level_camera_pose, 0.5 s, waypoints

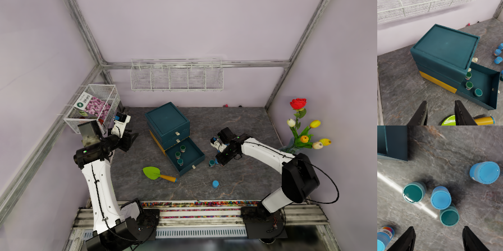R 199 804 403, -13 98 17, 76 -1 65, 53. L -244 560 402, 40 51 76, 89 -1 -46, 34. Camera 891, 1 78 62, 100 -1 0
R550701351487598517576499565053 L439640350540551576589499454034

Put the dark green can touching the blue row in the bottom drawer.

R555703352481596522576500565054
